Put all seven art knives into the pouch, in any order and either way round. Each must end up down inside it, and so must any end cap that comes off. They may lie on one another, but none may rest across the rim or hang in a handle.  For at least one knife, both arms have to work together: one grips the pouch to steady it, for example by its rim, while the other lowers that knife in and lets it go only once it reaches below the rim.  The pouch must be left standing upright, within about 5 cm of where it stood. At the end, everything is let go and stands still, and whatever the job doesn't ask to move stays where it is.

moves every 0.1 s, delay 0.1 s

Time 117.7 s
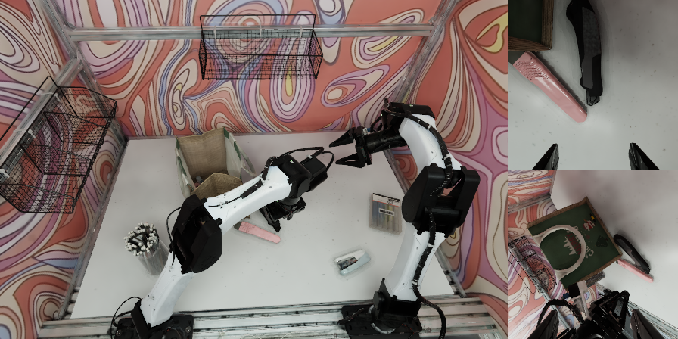C551 R561650384416553512544580458060 L520680348494598519589497546058

L496528505496496503500
L495529504495496504500
L496529504495497504500
L496528503496497504500
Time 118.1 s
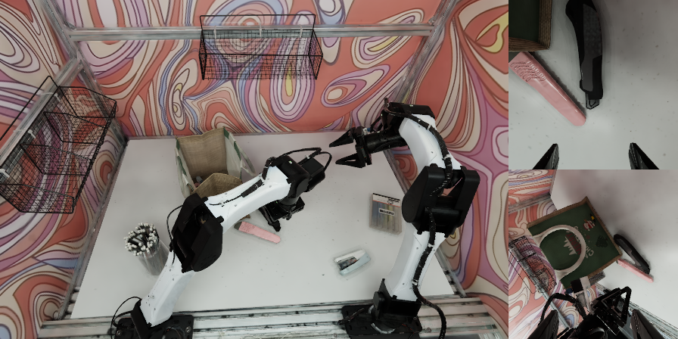C551 R561650384416553512544580458060 L520682349494598517588497548058

L496525502496498504500
L496522502497498504500
L496520502497498504500
L495520502497498504500
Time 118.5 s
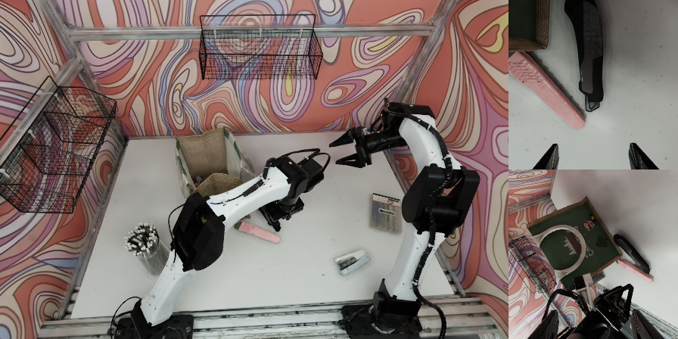C551 R561650384416553512544580458060 L520684350495598516588497548058

L495520501497498504500
L495520501497498504500
L496518501497498504500
L497511500498499503500
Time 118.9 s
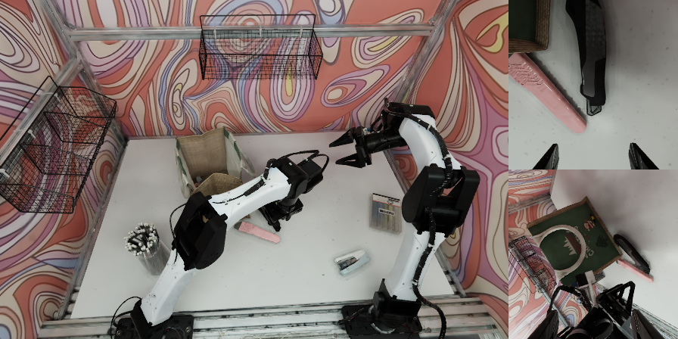C551 R561650384416553512544580458060 L519688350492599514587500549058

L499503500
L500497500
L500496500
L500496500
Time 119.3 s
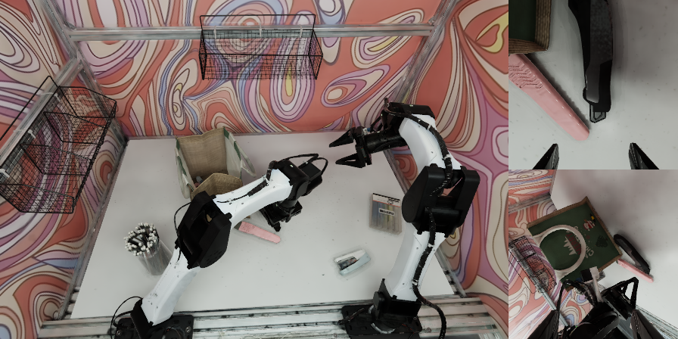C551 R561650384416553512544580458060 L519690350490599513587502550058

L500496500
L500496500
L500496500
L501497500
L501497501
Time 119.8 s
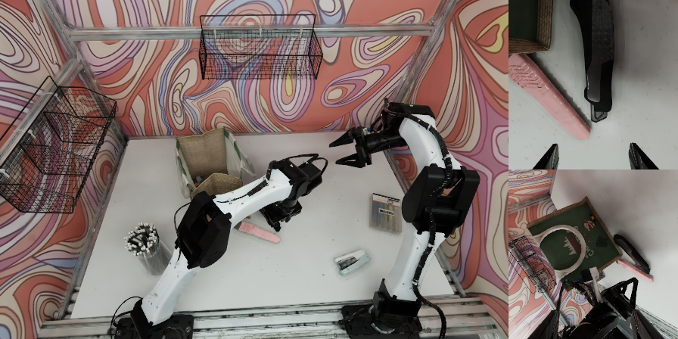C551 R561650384416553512544580458060 L518689350490599513587502550058

L501497501
hold
hold
hold
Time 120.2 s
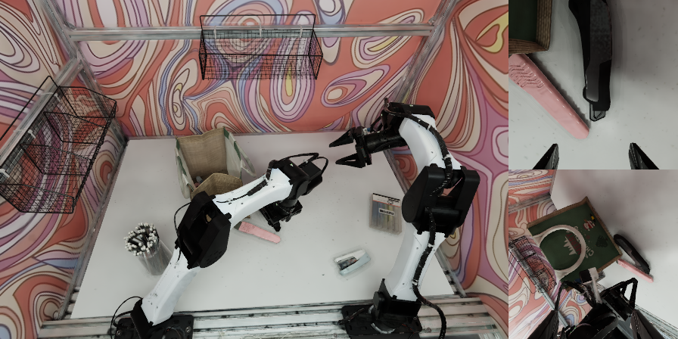C551 R561650384416553512544580458060 L519689350491599513587502550058

L498508506505499502500
L497517512510497505500
L495528519513496507500
L494534524515496508500
L495541521512497506500
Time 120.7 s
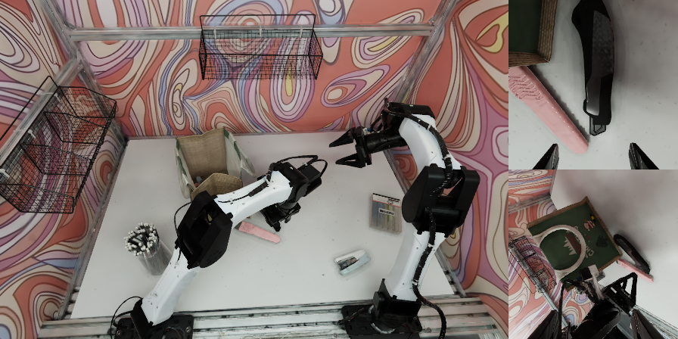C551 R561650384416553512544580458060 L517693354486597521585501553058

L496546516508498505500
L497542511505499503500
L500535509504500501500
L500524507503500501500
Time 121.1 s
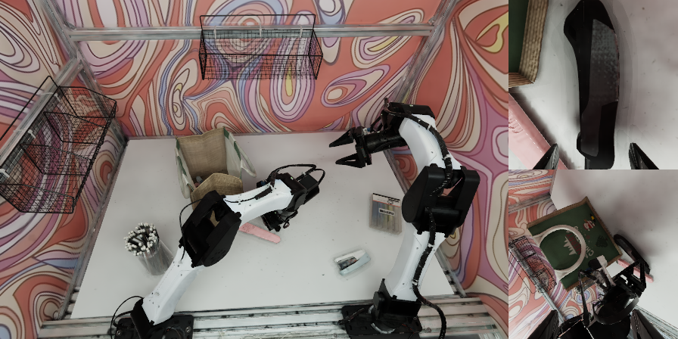C551 R561650384416553512544580458060 L516703356482595525584502554058

L500517506
L498513504
L497511503
L496511503501500502493
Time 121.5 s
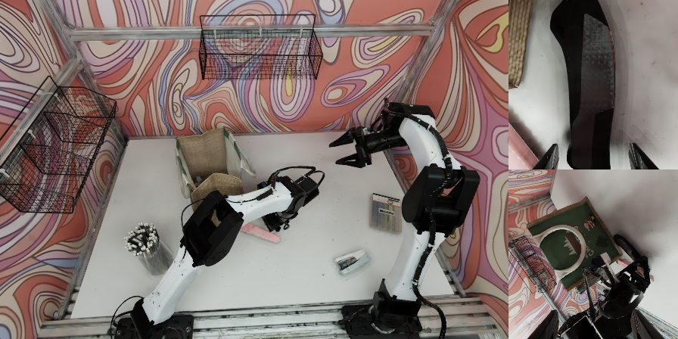C551 R561650384416553512544580458060 L517705357483595527584500554058

L496511502501500503493
L495511501500500503486
L496508500500500502486
L497504500500500501486
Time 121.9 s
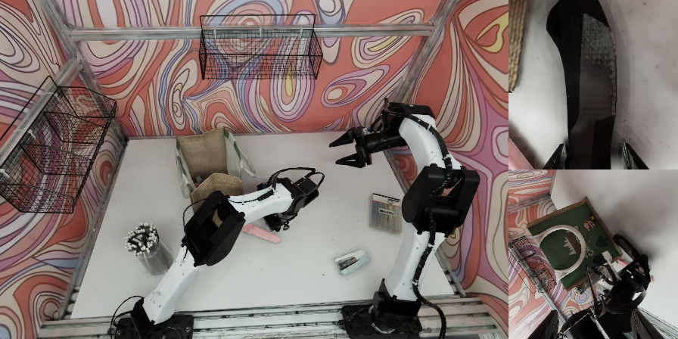C551 R561650384416553512544580458060 L516707358482594528584500554043

L496503499499500501486
L497503498498500501486
L497503497498500501486
L498503497498500501493
